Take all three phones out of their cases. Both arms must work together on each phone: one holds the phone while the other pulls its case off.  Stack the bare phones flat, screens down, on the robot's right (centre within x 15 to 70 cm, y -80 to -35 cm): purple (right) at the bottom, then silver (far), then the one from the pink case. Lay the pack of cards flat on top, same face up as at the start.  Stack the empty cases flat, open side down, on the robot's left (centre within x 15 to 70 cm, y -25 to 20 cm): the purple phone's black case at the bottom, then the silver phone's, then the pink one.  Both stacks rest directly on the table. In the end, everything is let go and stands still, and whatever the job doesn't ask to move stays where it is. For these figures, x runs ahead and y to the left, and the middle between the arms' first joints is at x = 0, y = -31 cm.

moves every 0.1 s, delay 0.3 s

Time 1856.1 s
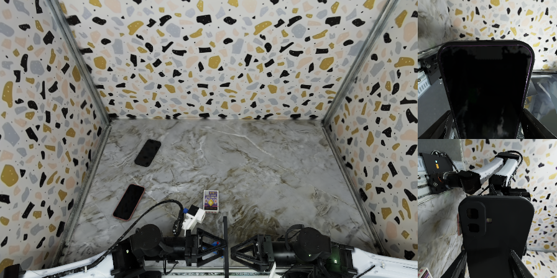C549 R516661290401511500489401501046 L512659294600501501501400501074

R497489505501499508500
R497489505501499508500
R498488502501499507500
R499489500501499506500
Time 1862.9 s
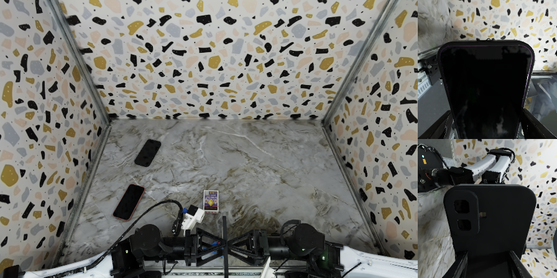C549 R513661293400503500497400501045 L511660295600501502501400501074

R496498497 L505502497
R496498497 L505502497
R496498497 L505502497
R496498497 L505502497
R496498497 L505502497
R496498497 L505502497
R496498497 L505502497
R496498497 L505502497
R496498497 L505502497
R495499497 L505503497499502502490
R494499496500498499500 L506504496499502503490
R494499496 L506503496499502503490
R494499496 L506503496499502502490
R494499496 L506503496499503502490
R494499496 L506503496499503503490
R494499496 L506503496499503503490
R494499496 L506503496499502502490
R494499496 L506503496499502502490
R494499496 L506503496499502502490
R494499496 L506503496499503502490
R494499496 L506503496499503502490
R494499496 L506503496499503502490
R494499496 L506503496499502502490
R494499496 L506504496499502503490
R494499495 L507504496498503503490
R493499495499497499500 L508505495498503503490
R493500495499497499500 L508505495498503503490
R493499495499497499500 L508505496498503503490
R493499495 L507505496498503503490
R493499496 L507505496499503503490
R493499496 L508505496499503503490
R493499496 L507505495499503503490
R493499496 L508505495499503503490
R493499496 L507505496499503503490
R493499496 L507505496499503503490
R493499496 L508505495499503503490
R493499496 L508505495499503503490
R493499496 L508505496499503503490
R493499496 L508505496499503503490
R492500495500497498500 L508506495498503504490
R491500495500497498500 L509507495498503504490
R491500495500497498500 L509507495498503504490
R491500495500497498500 L509507495498503504490
R491500495500497498500 L509507495498503504490
R491500495500497498500 L509507495498503504490
R491500495500497498500 L509507495498503504490
R491500495500497498500 L509506495498503504490
R491500495500497498500 L509507495498503504490
R491500495500497498500 L509507495498503504490
R491500495500497498500 L509506495498503504490
R491500495500497498500 L509506495498503504490
R491500495500497498500 L509506495498503504490
R491500495500497498500 L509507495498503504490
R491500495500497498500 L509506495498503504490
R490501494499497498500 L510507494498504505490
R490501494499497497500 L510508494498504505490
R490501494499497497500 L511508494498504505490
R490501494499497497500 L510508494498504505490
R490501494499497497500 L510508494498504505490
R490501494499497497500 L510508494498504505490
R490501494499497497500 L510508494498504505490
R490501494499497497500 L510508494498504505490
R490501494499497497500 L510508494498504505490
R490501494499497497500 L510508494498504505490
R490501494499497497500 L510508494498504505490
R490501494499497497500 L510508494498504505490
R490501494499497497500 L510508494498504505490
R490501494499497497500 L510508494498504505490
R490501494499497497500 L510508494498504505490
R489501494499497497500 L511509493498504505490
R488502493499496497500 L512510493498504506490
R488502493499496497500 L512510493498504506490
R488502494499496497500 L512510493498504506490
R488502494499496497500 L512510493498504506490
R488502493499496497500 L512510493498504506490
R488502493499496497500 L512510493498504506490
R488502493499496497500 L512510493498504506490
R488502494499496497500 L512510493498504506490
R488502494499496497500 L512510493498504506490
R488502493499496497500 L512510493498504506490
R488502493499496497500 L512510493498504506490
R488502493499496497500 L512510493498504506490
R488502493499496497500 L512510493498504506490
R488502493499496497500 L512510493498504506490
R488502494499496497500 L512510493498504506490
R488502493499496497500 L512510493498504506490
R488502493499496497500 L512510493498504506490
R488501493499496497500 L512510493498504506490
R488502493499496497500 L512510493498504506490
R488502494499496497500 L512510493498504506490
R488502493499496497500 L512510493498504506490
R488502493499496497500 L512510493498504506490
R488502494499496497500 L512510493498504506490
R488502493499496497500 L512510493498504506490
R488502493499496497500 L512510493498504506490
R488502494499496497500 L512510493498504506490
R488502493499496497500 L512510493498504506490
R488501493499496497500 L512510493498504506490
R488502493499496497500 L512510493498504506490
R488502493499496497500 L512510493498504506490
R488501494499496497500 L512510493498504506490
R488501494499496497500 L512510493498504506490
R488502493499496497500 L512510493498504506504
R488502493499496497500 L512510493498504506500
R488502493499496497500 L512510493498504506500
R488502494499496497500 L512510493498504506500
R488502494499496497500 L512510493498504506500
